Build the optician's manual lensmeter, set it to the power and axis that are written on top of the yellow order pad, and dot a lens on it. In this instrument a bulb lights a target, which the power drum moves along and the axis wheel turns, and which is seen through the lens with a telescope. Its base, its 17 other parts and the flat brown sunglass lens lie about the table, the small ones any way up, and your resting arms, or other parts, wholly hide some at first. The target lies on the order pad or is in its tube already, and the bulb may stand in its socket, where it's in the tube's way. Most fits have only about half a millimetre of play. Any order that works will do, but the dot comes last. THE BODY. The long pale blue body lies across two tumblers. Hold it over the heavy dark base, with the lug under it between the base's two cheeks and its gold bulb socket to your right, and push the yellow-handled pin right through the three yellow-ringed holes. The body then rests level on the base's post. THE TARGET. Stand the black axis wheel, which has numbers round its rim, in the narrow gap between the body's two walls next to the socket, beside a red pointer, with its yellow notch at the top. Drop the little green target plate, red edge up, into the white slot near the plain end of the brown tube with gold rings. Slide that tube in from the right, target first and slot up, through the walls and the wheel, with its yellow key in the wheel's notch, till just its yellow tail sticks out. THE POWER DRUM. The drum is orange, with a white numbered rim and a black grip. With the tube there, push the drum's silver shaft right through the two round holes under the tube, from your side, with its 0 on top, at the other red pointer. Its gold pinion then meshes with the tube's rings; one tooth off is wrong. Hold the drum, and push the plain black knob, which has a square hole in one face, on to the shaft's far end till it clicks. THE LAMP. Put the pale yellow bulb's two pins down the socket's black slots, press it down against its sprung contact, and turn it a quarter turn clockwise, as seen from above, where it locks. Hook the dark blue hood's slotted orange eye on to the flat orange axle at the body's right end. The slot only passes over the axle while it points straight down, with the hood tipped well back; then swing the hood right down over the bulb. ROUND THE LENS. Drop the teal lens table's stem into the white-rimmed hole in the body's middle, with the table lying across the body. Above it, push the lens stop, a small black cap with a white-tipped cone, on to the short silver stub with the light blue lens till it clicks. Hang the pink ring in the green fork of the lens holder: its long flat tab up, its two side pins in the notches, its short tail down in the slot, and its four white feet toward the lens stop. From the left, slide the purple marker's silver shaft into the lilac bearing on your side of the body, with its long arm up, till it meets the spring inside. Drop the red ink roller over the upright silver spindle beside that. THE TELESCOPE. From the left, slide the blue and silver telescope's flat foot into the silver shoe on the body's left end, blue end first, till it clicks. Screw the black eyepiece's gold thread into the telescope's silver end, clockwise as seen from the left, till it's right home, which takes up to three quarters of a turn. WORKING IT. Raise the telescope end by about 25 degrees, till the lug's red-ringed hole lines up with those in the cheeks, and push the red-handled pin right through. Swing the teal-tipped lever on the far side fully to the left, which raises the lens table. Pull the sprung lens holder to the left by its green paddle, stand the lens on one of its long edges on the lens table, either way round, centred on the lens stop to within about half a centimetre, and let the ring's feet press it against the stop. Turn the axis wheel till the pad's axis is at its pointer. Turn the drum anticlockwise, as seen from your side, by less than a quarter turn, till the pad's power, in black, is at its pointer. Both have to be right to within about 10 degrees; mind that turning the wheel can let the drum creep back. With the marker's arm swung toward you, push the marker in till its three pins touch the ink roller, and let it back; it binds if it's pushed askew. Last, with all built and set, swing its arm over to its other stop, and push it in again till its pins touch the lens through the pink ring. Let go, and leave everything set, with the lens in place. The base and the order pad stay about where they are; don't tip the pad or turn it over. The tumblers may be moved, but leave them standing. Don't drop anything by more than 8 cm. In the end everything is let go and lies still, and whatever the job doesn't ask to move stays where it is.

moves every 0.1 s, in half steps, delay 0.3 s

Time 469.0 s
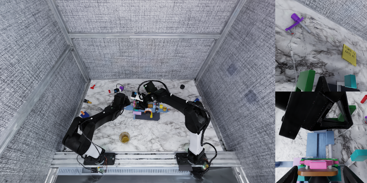C550 R498685371431572507509498600069 L480685386523554581586450509000

R614410498509538491500 L481470484495502509500
R629424504511554488500 L465448480493502517500
R639438514510568485500 L452420475492504523500
R648462523510580485500 L427404467491506531500
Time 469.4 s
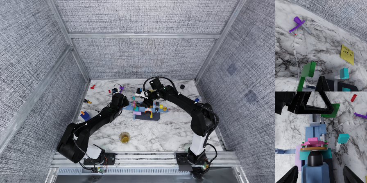C550 R509674372432572514516496599069 L478680382522554581587451509000

R653478530511586488500 L409414455484508539500
R657506532514590491500 L395460438474512545500
R657516541521590495500 L391498427465516549500
R650530545526590498500 L388522421462520548500
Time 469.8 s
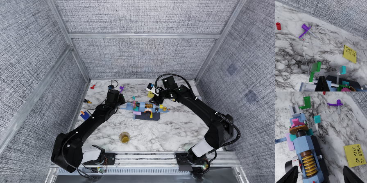C550 R529664373444573539546488588069 L470667378516557581591460509000

R645532551531588501500 L392522421462524543500
R641530553537586503494 L396514423465528536500
R640526555540586505494 L399508425466532530500
R640520555546586506495 L442504447477528517500
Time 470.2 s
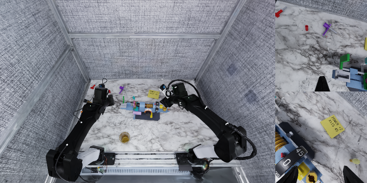C550 R552671375470574560577481561069 L449665369503569572598484512000

R641514553550586508500 L484500469486526509500
R642510552553586507500 L519496490495522502500
R644510553554586508500 L519490499498516499500
R643516550555586506500 L514486503499510497500
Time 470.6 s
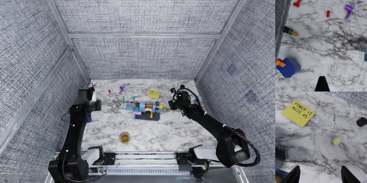C550 R573684378498568573594476524063 L431667359495580560600500508000

R646522545557586507500 L512486504502508496500
R646516540562584507494 L509488505
R647510538565584505494 L507496504
R647506534570584505495 L503498504
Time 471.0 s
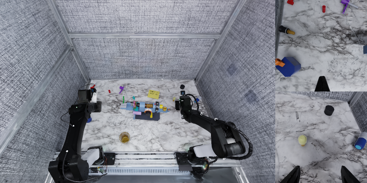C550 R593694383529556578595477481062 L433667358498581559600501501000

R646506531572584501500
R604482525561560500500
R560454523550538499500
R527436517539520498500
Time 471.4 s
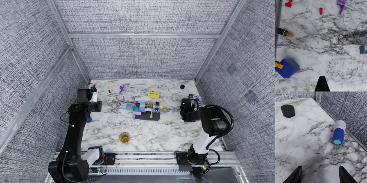C550 R614707387558543569580485443056 L434666358501580559600500499000

R516446513529514497500
R513458509520512497500
R511464508515510497500
R510472507513508498500
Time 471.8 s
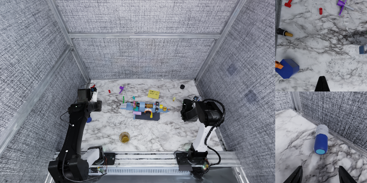C550 R624708389569533564569496428055 L434666358501580559600500499000

R505482503508504497500
R503490499
R500496500
hold
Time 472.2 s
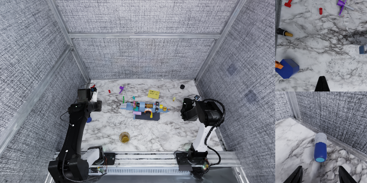C550 R625704390572528563566500425055 L434666358501581559600500499000

hold
hold
R512512511495500502500
R522522523
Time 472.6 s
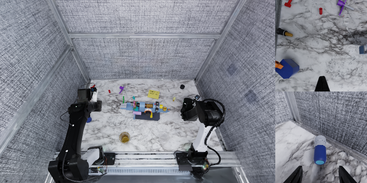C550 R625702390573526563565501424055 L434666358501581559600500499000

R520526526494498503500
R522542523489498503495
R516552517487496504495
R513550518487494504500
R511546517487494504500
R505540512489494503500
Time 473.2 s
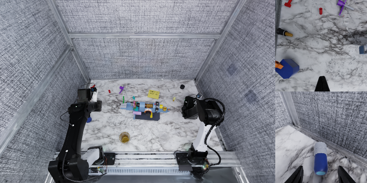C550 R629702394574525562563504423052 L434666358501581559600500499000

R503542511487494502500
R503544511487494502500
R507544513487494502500
R510542512487494502500
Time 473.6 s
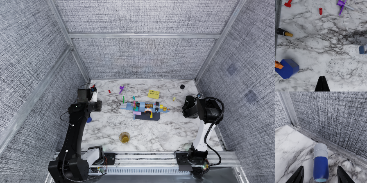C550 R631703396574525562563504423051 L434666358501581559600500499000

R506540510488494501500
R501536507490494502500
R498534504490494502500
R496530503490494502500
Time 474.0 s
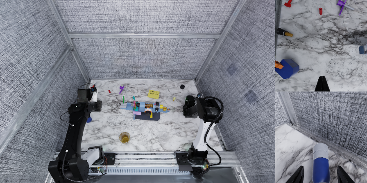C550 R633705397574526562563504423051 L434666358501581559600500499000

R496528503490494502500
R496528503490494502500
R498526504493496501500
R499520502495496502500
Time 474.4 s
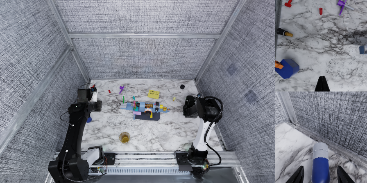C550 R633706398574527562563503423051 L434666358501581559600500499000

R500510500
hold
hold
hold
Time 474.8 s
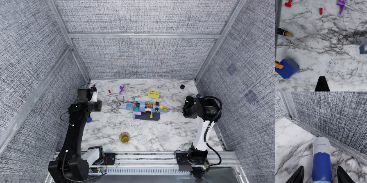C550 R633710398572529563565501424051 L434666358501581559600500499000

hold
R498498499500502500466
R498498499500502500466
R498498499500502500482
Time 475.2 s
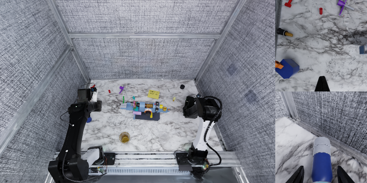C550 R633710398572530563566501425051 L434666358501581559600500499000

R501498498500502500488
R501498498500502500488
R501498498500502500488
R501482498
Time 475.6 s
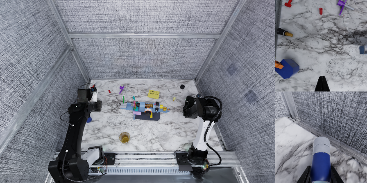C550 R633710398572530563566501425029 L434666358501581559600500499000

R501466498
R502444496
R503422499
R504430502
R503454504
R501480503
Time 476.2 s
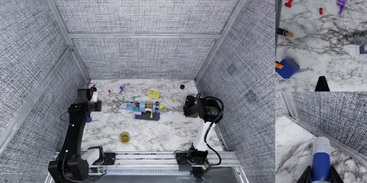C550 R633707397572532562565499424029 L434666358501581559600500499000

R502490501
R502486501
R504482502505502498490
R503482504505502498490
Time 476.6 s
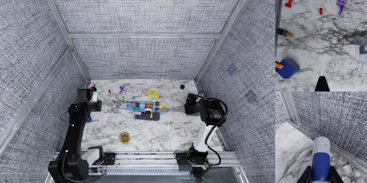C550 R633702398572532562565500424029 L434666358501580559600500499000

R503482504505502498490
R503482504505500498490
R501484503
R501488503
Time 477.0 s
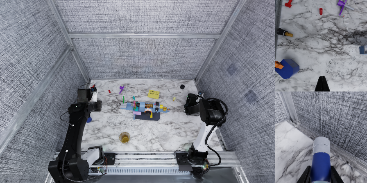C550 R633702397572532561565499424029 L434666358501580559600500499000

R498494504
hold
hold
R473488495501488498490 L520498501498516504514
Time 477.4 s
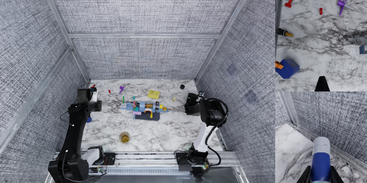C550 R633700398572531562565500424029 L434666358501580559600500499000

R447478488497478496490 L538496502495532509507
R411462472494460495490 L569490502496558516507
R379454464490444493490 L592488501494578520500
R364454458489434492490 L607490495493592521508
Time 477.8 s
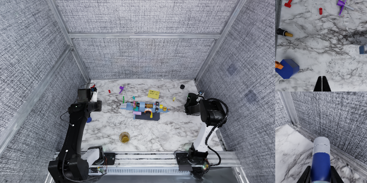C550 R632699397572530563566500424029 L435666359501581559600501497006

R359460458485430490490 L608492491494598524506
R359474455480430487490 L608494488497602523509
R358486453477428483490 L608494487498604521506
R358494448475428483490 L609494485501604521509
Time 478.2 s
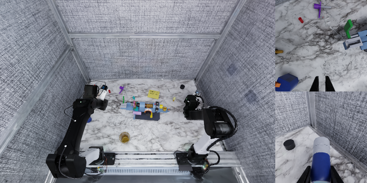C550 R616686392556525579582499442029 L448663362514581557592510462013

R357500446474428480490 L610494483504606518506
R357502446477428479490 L612492480505606516510
R357506446478428477490 L609492480509606514507
R358510444479430475490 L610490479511606510510
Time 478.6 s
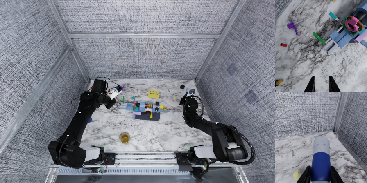C550 R595672385529520594596494472029 L465661363530583547561521424024

R358508444481430472490 L608492475511608508506
R355502445487430473490 L608492475511608506509
R356488447493428474490 L609490473512608502506
R352490446499426477490 L606492470512606499510
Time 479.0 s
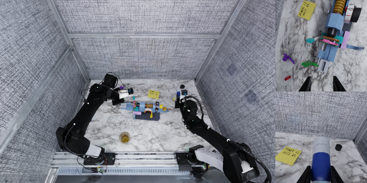C550 R575664377499519598599484504029 L482659365544583534515530406036

R349494444503426477490 L603492466513604498507
R344512441508424477490 L568498461504576497500
R344522441509424478490 L533504459497548496500
R343532443515424481490 L505508455489526499500
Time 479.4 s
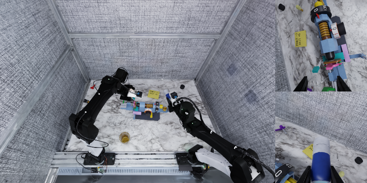C550 R553659369468520593589474537029 L499656367554582518466541415047

R344528441519424485490 L500504462488516498500
R387510457517444493490 L500504466488510498500
R433496472514464498490 L501502469488508498500
R468484488512480504490 L501502476489506499500
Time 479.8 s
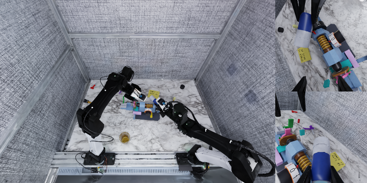C550 R531664360440523576567463564029 L506656366557582509447545428049

R479486493507486504490 L500502482492502498500
R485494494503490504490 L500500491
R485500494501490503490
R487502495500492500490
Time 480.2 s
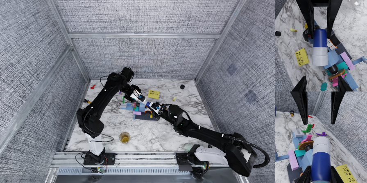C550 R522665357429521567555458572029 L506656363558582504445542428049

R492504498
R496502500
hold
hold
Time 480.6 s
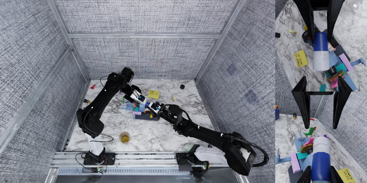C550 R520664356426519564553458574029 L506656362558581502445542428049

hold
hold
hold
hold
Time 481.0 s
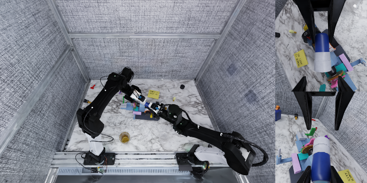C550 R519664356425519563552458574029 L506656362558581502445541427049

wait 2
L504506502
L509512500
L511518501501498498500
L513516505
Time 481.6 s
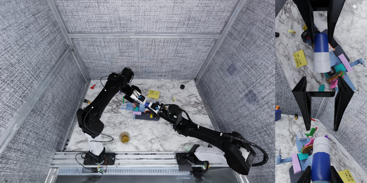C550 R519664356425519563552458574029 L506656362558581502445541427049

L517514507
L520512506505498496500
L518512505505498496500
L518510505
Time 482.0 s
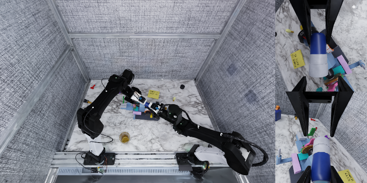C550 R519664356425519563552458574029 L506660362558581501446539426049

L516504508505500498500
L516504508505500498500
L515510506
L515514506
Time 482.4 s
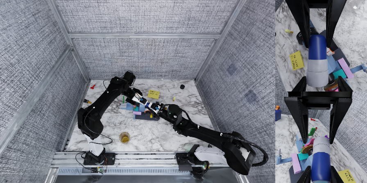C550 R519664356425519563552458574029 L508663361559581502447540425049

L511510506
L507502508
L504502509
L503502506
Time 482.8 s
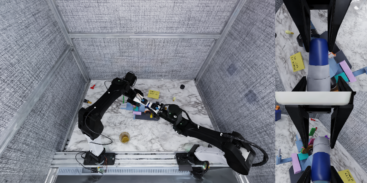C550 R519664356425519563552458574029 L510664361559580502447541425049

L502502505
L502502505
L502504505
L502504505
L500504504
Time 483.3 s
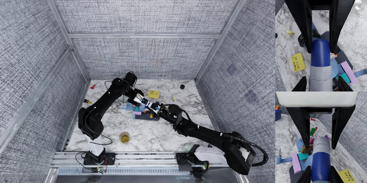C550 R519664356425519563552458574029 L511664362560580503448541426049

L499504502
hold
hold
hold
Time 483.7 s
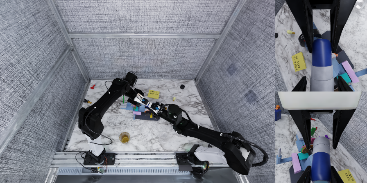C550 R519664356425520563552458575029 L511664362560580504448542426049

L500502500500500500470
L500502500500500500470
L500502500500500500483
L500502500500502500487
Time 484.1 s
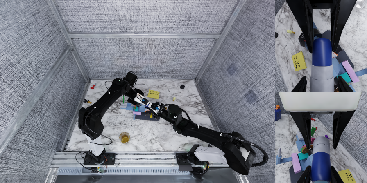C550 R519664356425520563552458575029 L511664362559580504448542426043

L500502500500502500487
L500502500500500500487
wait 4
R500498500501500503514
R498498499501500503514
R500498500502500501511
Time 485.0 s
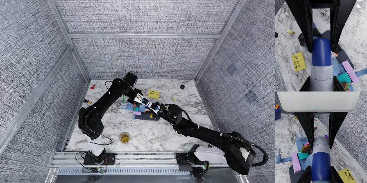C550 R520664356425520563552458574029 L511664362559580504448542426033

L502496501
L502496501
L502496501
L502496501
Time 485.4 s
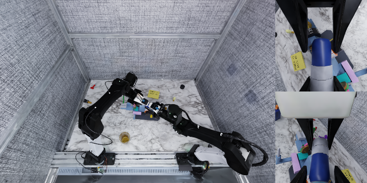C550 R520664356425519563552457574042 L511665362559581504448542426033

L502496501
R515500488 L502496501
R526498480 L502496501
R536498474 L502496501
R530510477495502497500 L502496501
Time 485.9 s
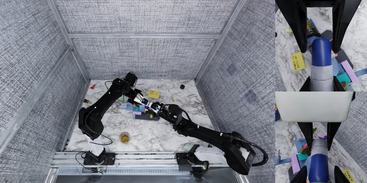C550 R520664356425518564552457574042 L511665362559581504448542426033

R527526478490500493500 L500496500
R522536480489500492500 L500496500
R523538478489500492500 L500496500
R523534478490498493500 L500496500
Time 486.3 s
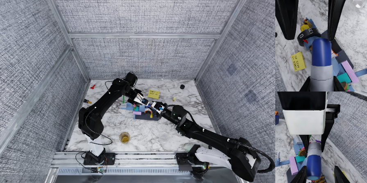C550 R523658354425513565554456572042 L511665362559581504448542426033

R522532480490498493500 L500496500
R522532480489498492500
R520532479489498492500
R515536483489498490500
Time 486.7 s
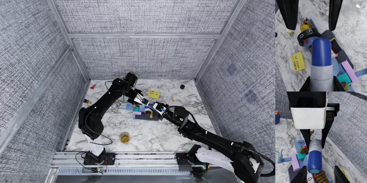C550 R525658352425514565555456572042 L511665362559581504448542426033

R511538488489498490500
R507540490489498490500
R507538490490498493500
R507536490490498493500
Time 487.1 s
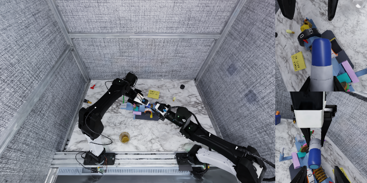C550 R527657350425514565554457572042 L511665362559581504448542426033

R506536492492498494500
R505528494494500495500
R503516495
R502504496
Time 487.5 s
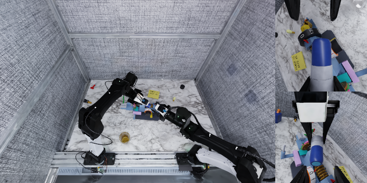C550 R528659350425516564554457573042 L511665362559581504448542426033

hold
hold
hold
hold
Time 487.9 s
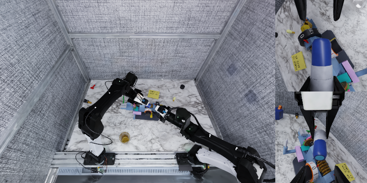C550 R528662349426519564553458574042 L511665362559581504448542426033

R524502506492510498500 L477496506496496503490
R547504509482520495500 L452492509493490505490
R586504513470536493500 L416490515486480510490
R611504520458550494500 L384492519477472513490
R628502524453558496500 L370500516473468513490
